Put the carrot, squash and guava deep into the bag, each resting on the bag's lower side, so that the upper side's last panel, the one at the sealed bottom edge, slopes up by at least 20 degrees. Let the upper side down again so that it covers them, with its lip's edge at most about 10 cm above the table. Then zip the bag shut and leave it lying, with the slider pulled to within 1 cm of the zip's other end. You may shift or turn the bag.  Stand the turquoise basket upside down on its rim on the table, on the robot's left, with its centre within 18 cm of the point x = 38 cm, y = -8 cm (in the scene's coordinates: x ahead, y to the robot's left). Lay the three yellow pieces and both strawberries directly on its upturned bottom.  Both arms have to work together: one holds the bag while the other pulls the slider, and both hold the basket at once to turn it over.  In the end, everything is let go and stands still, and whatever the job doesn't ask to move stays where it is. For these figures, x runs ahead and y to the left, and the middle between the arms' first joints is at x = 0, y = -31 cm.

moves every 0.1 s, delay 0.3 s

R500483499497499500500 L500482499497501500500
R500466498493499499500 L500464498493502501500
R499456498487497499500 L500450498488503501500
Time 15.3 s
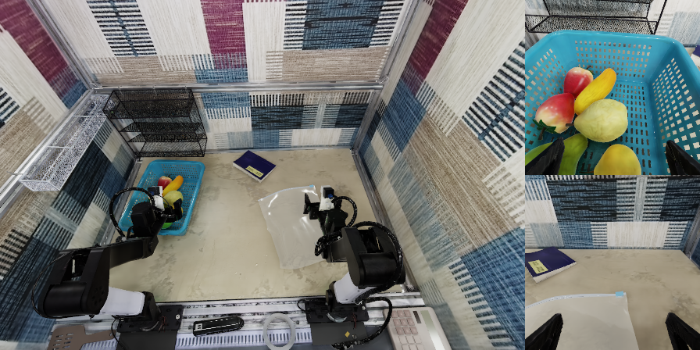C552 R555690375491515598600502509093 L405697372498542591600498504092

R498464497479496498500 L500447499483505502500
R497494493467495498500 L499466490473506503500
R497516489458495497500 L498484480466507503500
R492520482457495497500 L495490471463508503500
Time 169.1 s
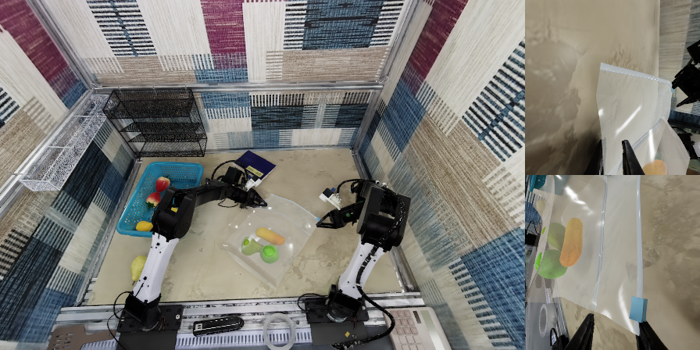C552 R554705349419558494546570554037 L504716376588546485542412479015

R494500509499502504500 L508500491498503500500
R493500508499502504500 L508501489497503500500
R493500508499502505500 L507502488497503500500
R493500507499502505500 L507502488496503500500
R493500507499502505500 L507502488496503500500
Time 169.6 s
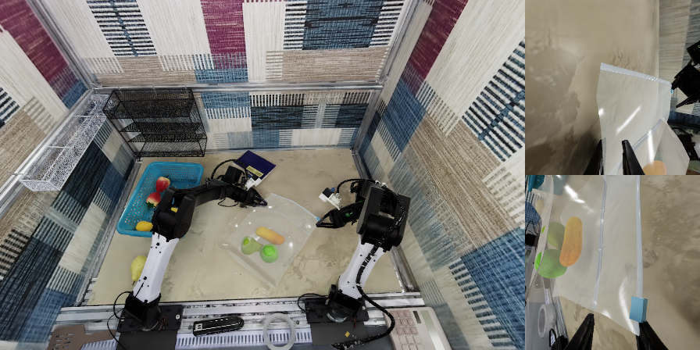C552 R554705349419559494546570555037 L504716377588546486543412478015

R493500507499502505500 L507502488496503500500
R493500507499502505500 L507502488496503500500
R493500507499502505500 L507502488496503500500
R493500507499502505500 L507502488496503500500
R494500507499502505500 L507502488496503500500
R497499503500502504506 L507502488496503500500
R500499499500502504506 L507502488496503500500
R503499496500501503500 L507502488496503500500
R509501493 L500505492495501500500
R512501492 L491507498494499501500
R514501490498501498505 L486508503495497502500
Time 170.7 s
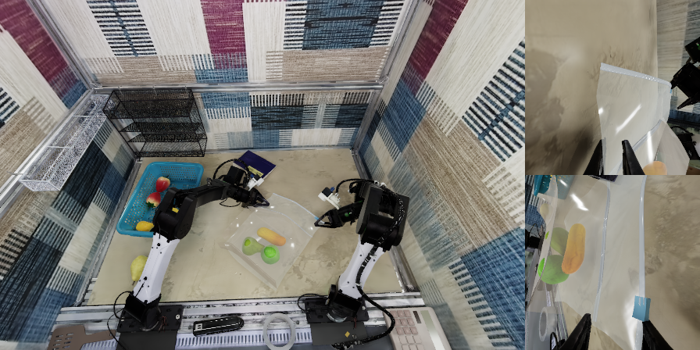C552 R552704349417555495544571556042 L508714374588545484541412475015

R516501488496501497505 L486509504495497502500
R517500487495500496500 L489508502496497502500
R516500486495499496500 L491507504497498502500
R514501486494499496500 L493505504498498501500
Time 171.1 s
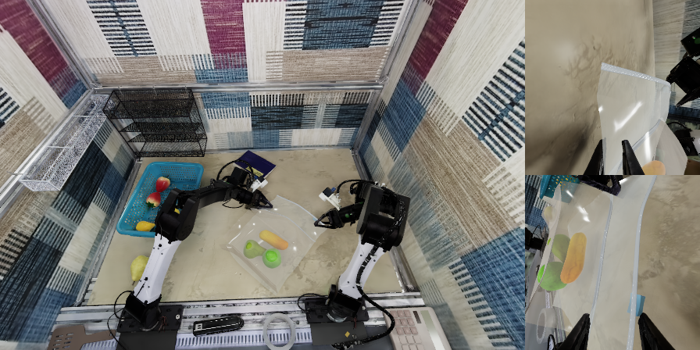C552 R552703350415553498542570558045 L509714372588544481540412475015

R513502487494499495500 L497502504
R511502488493498495500 L500500503501499500506
R511502488493498495500 L501500502
R511502488493498495500 L501500502
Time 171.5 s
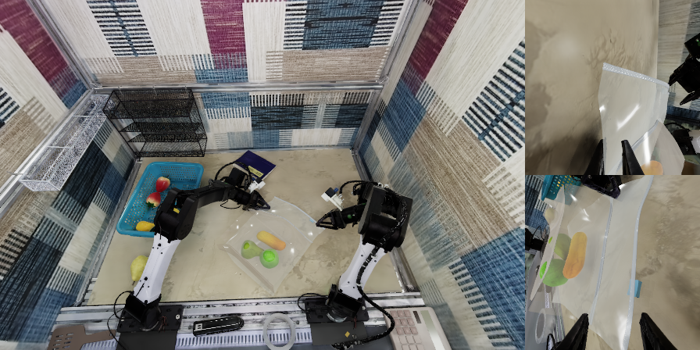C552 R554703349415553499542569558047 L507716372587545481541411480014

R511503488493498495500 L501500502
R511503489494498495500 L501500502
R509504491495498495500
R506505492497497495500
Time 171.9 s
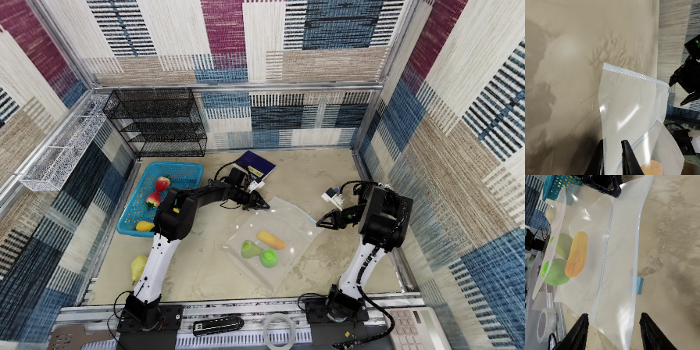C552 R554702349415552499542570557047 L507716372587545481541411480014

R504505494498497496500
R503503496498498497500
R502502498
R501500500
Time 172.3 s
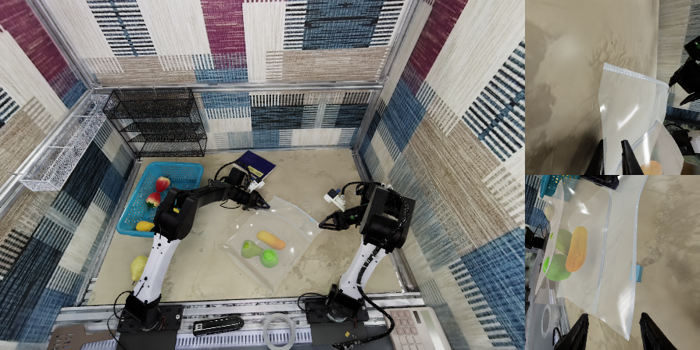C552 R556703347416554497544571555047 L507716373587545481541411480014

hold
hold
hold
R491500504498502501500
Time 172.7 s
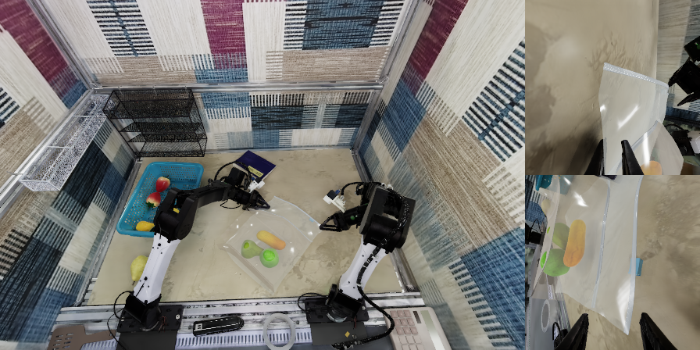C552 R557703346418556494544571555047 L507716373587545482541411480014

R482500507496503502500
R478501511495503503491
R477503516496502504491
R480505522497503506486
R481506527496503507491
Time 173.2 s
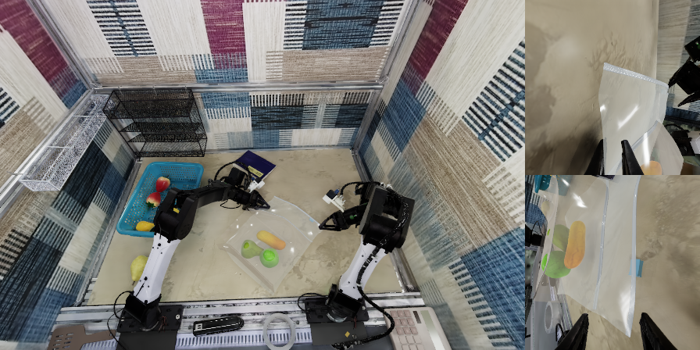C552 R555703346418557493545572552045 L507716373587545482541411480014

R479508528495503509492
R477508526494503510500
R480507522495503509500
R481505519496503509500
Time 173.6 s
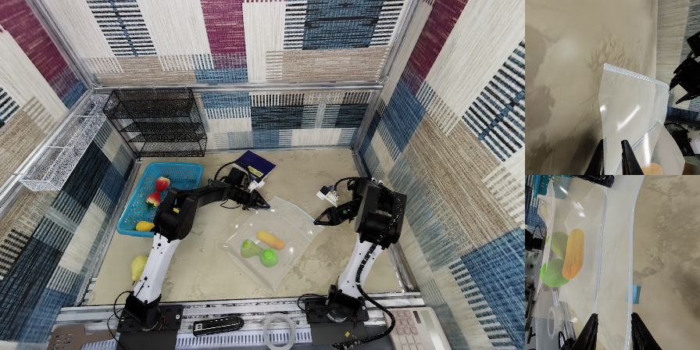C552 R551704351418556491545574550029 L507716373588545482541411480014

R482503516496503508500
R484502514497503508500
R484503513497503508500
R485503512497503508500
